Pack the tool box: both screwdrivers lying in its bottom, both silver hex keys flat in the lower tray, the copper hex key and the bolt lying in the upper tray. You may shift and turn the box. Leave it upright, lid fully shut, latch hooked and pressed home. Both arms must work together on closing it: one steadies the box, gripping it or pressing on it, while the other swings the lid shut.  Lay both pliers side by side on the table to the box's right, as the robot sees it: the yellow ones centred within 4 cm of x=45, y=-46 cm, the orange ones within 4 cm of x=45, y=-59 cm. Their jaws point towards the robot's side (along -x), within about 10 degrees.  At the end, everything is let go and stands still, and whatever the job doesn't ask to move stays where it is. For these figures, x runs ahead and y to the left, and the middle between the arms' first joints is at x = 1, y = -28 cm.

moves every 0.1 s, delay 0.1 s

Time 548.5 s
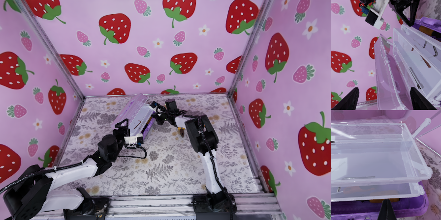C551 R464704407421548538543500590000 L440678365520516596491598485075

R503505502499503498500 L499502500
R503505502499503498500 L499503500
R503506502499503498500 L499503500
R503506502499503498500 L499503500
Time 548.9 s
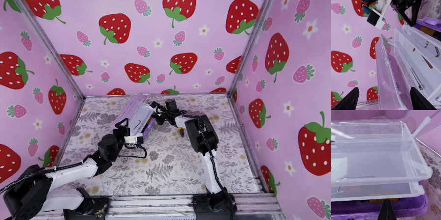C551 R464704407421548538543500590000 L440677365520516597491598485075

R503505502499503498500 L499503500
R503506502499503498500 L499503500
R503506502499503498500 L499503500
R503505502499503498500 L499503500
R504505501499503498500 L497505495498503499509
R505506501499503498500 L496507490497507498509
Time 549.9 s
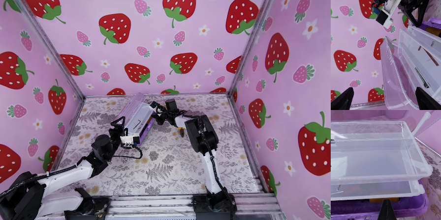C551 R464704407421548538543500590000 L438675363527513595494599488091

R508506499499502498500 L514539489494504499500
R508506498499502498500 L513539490494503499500
R508498498499504498500 L511536490495501499500
R508491497498505498500 L507531491496500499500
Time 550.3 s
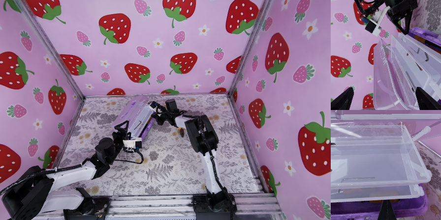C551 R464704407420547538543499590000 L441683362531517594493599485091

R516491493498505498500 L504527492497500498500
R524491490498505498500 L502526493497499499500
R525497490499504499500 L500523493497499499500
R524500493 L500518493
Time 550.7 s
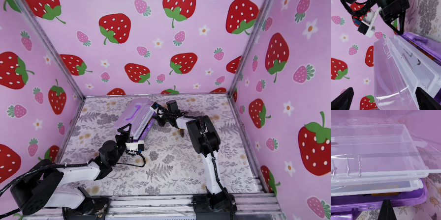C551 R470709403425554538547504588000 L443687361531517593493598484091

R511495503505501502500 L498516494
R495475519515499507500 L498517494497499499500
R483461529520498509500 L499518494497499499500
R477454533522498510500 L499519493497499500500
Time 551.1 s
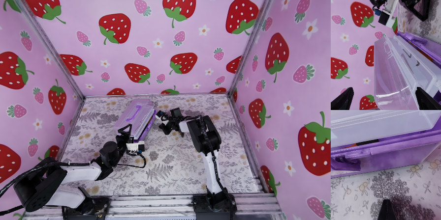C551 R476724397430564532550512586000 L443688361531516594494599486091

R475449534522498510500 L499520493496500500500
R473449534520498510500 L499521493495500500500
R475449530519498509500 L500524493495500501500
R477449528518499509500 L500526492495500501500
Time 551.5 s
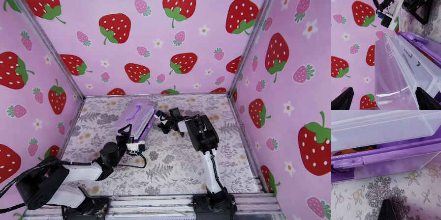C551 R473724400429562534549510586000 L444687361530514594495599487091

R480450525517499509500 L500528492495501501500
R481450524517499509500 L500530491494501502500
R482450524517499510500 L500531491493501503500
R482450524517499510500 L499532491492501503500
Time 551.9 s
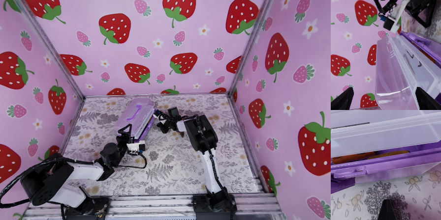C551 R472724400430562534550509586000 L444687362530511595498599490091

R482450524517498510500 L497532484491501504500
R482450524517498510500 L494532476491501504500
R483451523517498509500 L493533473486501506500
R486454521516499509500 L491533475481501508500
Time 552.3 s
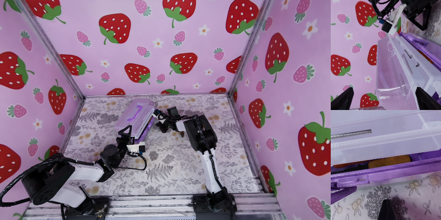C551 R470721402428560535549508587000 L444690358531514594496599487091

R490461517514499508500 L492527486477500508500
R493467513512499506500 L494533493471499510500
R494470511510499506500 L497541498467500513500
R494470510510499505500 L497547497464501514500
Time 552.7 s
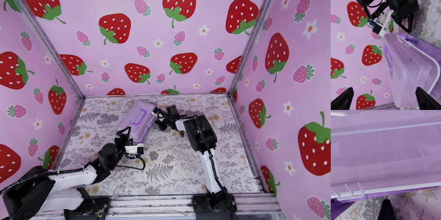C551 R469718404427557538549505587000 L443687358530527592493596474091

R494472509509499505500 L495552493464502514500
R495475507508499504500 L496553490467502512500
R496480505506499503500 L497550488471502510500
R498488503504499502500 L497548486477502508500
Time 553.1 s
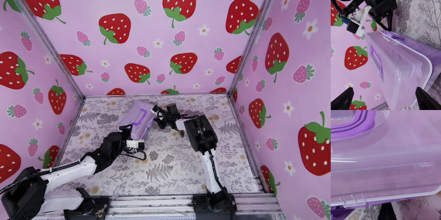C551 R468712406425552541549501587000 L442692360526549583485587453091

R499497501 L497542486483501506500
L498536488488501504500
L499532490490500503500
L499531491491500502500
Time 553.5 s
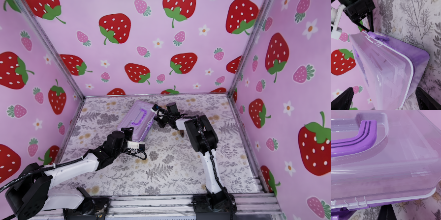C551 R468711406425551541549501587000 L442698359525557578481582446091

L499528491492500501500
L499524491493500501500
L498522491494500501500
L498522491494500501500
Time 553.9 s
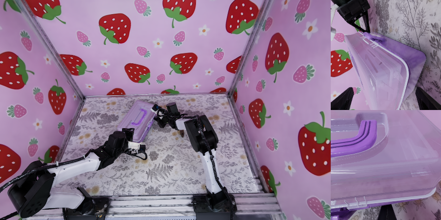C551 R468711406425551541549501587000 L442699359525558578481582445091

L498522490493500501500
L498523490493500501500
L497521490493500501500
L498516492495500501500
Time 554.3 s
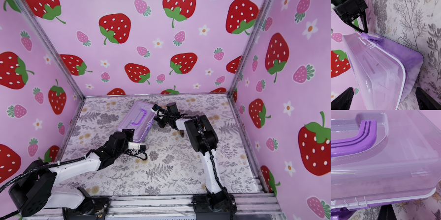C551 R468711406425551541549501587000 L442703358524561576481580442091

L499508495
L500505497
L499505497
L499505497
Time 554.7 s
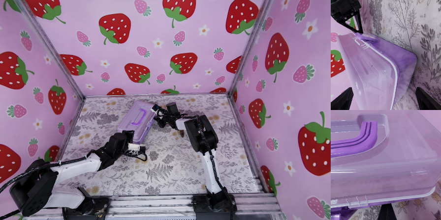C551 R467711406424551541548501588000 L442703357524561575482579442091

L498505497
L498505498
L498504498
L499504497
L499504497
L498504498
L498504498
R513500493502495504500 L498505498
R525500485504490508500 L499506498
R521500471504489508500 L498507498
R516502460501491506500 L499508498
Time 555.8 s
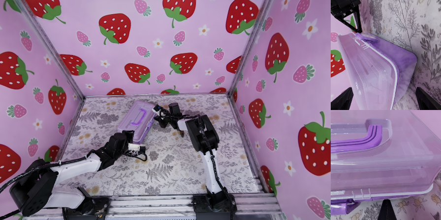C551 R471710404418543538542499591000 L442703357525561576482579442091

R500502453500494503500 L499508498
R489502451499496501500 L499508497
R482505464 L498508498498501502500
R481508478495501498500 L498508498498501502500
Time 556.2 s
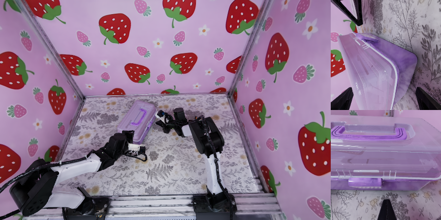C551 R469706391414538533535497594000 L442703357525560576483580442091

R486512493494504497500 L498508497498501502500
R492515501493506496500 L500507497498501502500
R495516506493507496500 L499507497498501502500
R495518507493507496500 L499507497497501503500
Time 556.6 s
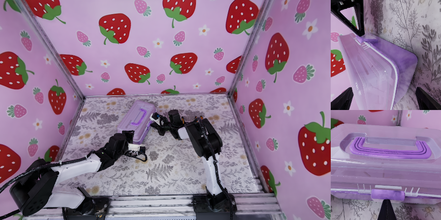C551 R463703390412535532533495594000 L442703357525560576483580443091

R497523504492507495500 L498507497497501502500
R496527503491506494500 L499507497497501502500
R497528502491505494500 L499507497497501502500
R497530500491505494500 L500507496497501502500
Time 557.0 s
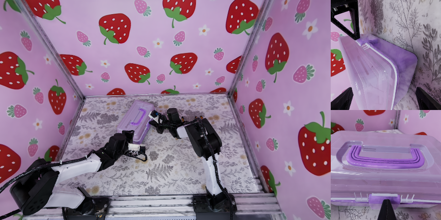C551 R461701392412534534534495594000 L441703358524560577483580443092

R499533498491505494500 L499507496497501502500
R500535497491505494500 L499507496497501502500
R500537497491505494500 L499507496497501502500
R500538497490505494500 L499506496497501502500
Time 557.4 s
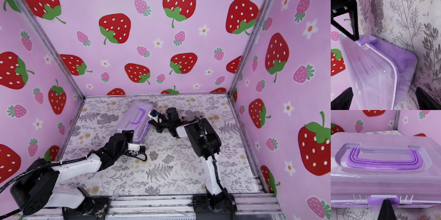C551 R461701392412533534534494594000 L441703358524560577483580443092

R500540497490505494500 L499506496497501502500
R500541496489505493500 L499506496497501502500
R501541496489505493500 L500506496497501502500
R501541495488505493500 L500506496497501502500
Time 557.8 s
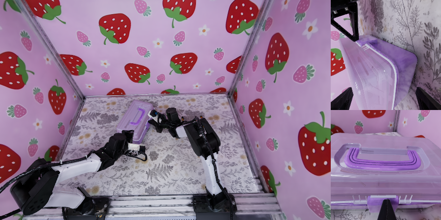C551 R460701393412532535534493594000 L441703358524560577483580443092

R502542494488505492500 L500505496497501502500
R502542494488505492500 L500505496497501501500
R502540494488505492500 L500505496498501501500
R502537493488504493500 L501505496498502501500
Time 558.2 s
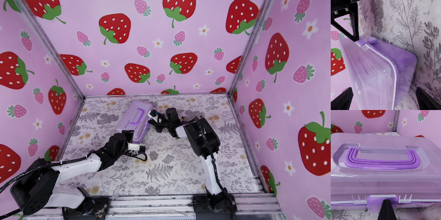C551 R460703394413533536536494593000 L441703358523560577483580443092

R502530492489503494500 L501505496497502501500
R503519493492502495500 L501506496497502501500
R513504492495501497500 L500492490497502501500
R521497490496501497500 L499478485497502501500
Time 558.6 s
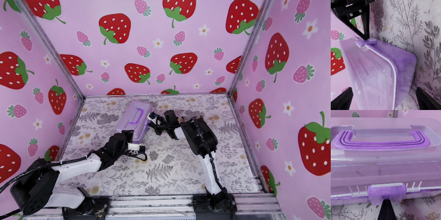C551 R460709392415539535537498593000 L441703358523560577483580442092

R526493488496501498500 L498469481498502501500
R525486488498501498500 L496461479
R523480493 L495454484504499497500
R519481494 L496447491507497494500
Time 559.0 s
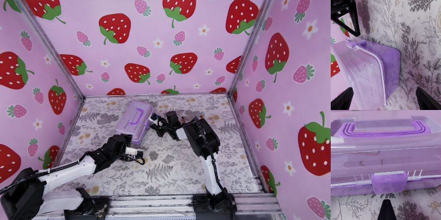C551 R464708390416541534538500593000 L437703346521572567473570434092

R516486493 L501443502512496491500
R516488492 L505446512514495489500
R518486491 L507452518515495489500
R517487492 L509453521515494488500
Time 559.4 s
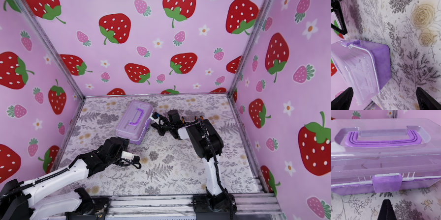C551 R465705389416541534538499593000 L435701341520575563470566431092

R517485493499500500514 L511451523516494488500
R516487492498500500508 L512450524517495487500
R516489491498500499505 L512449525518495487500
R515491492 L511453524517495488500
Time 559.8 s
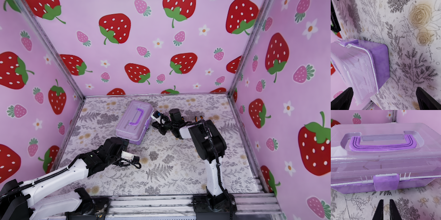C551 R467702388415541535538500593006 L436698342521573565472568432092

R514490493499500499540 L509463520514496490500
R515490492498500500540 L508475515510497492500
R516489492498500500531 L506485510507499494500
R516489492499500500510 L505489507506500496500
